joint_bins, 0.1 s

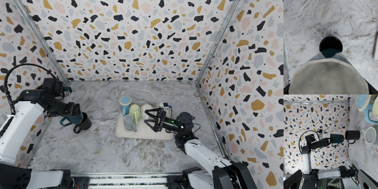R joints 13 69 23 47 -57 93, 263 -96 228, 34 94 0, -1 0 -100, 94. L joints 0 82 82 -72 -1 0, 300 309 209, 32 0 -95, 1 -100 0, 84. Camera -59 -55 792, 64 -2 -77, -1 -100 2

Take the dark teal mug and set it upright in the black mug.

128 128 128 128 128 128 255 128 133 130 131 128 128 114
